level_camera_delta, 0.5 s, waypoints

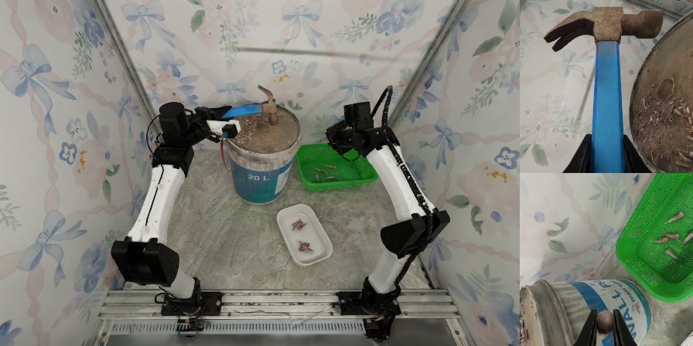R 265 537 606, -14 65 75, 51 69 -51, 14. L -95 406 568, 69 1 73, 19 96 -20, 25. Camera 884, 0 78 63, 100 -1 0

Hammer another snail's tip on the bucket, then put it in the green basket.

R502593545486496493486 L500500500500500500475
